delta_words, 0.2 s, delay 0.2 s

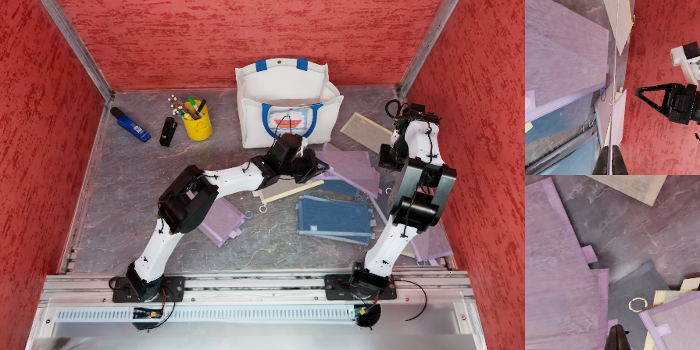R 393 897 489, 1 100 1, 97 -1 -26, 0. L 187 878 488, 88 43 19, 41 -90 11, 3. Camera 982, -1 88 47, 100 1 0

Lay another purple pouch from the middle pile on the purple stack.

L up 28 away 1 tipaway 2 ccw 1 tipright 2 close 3
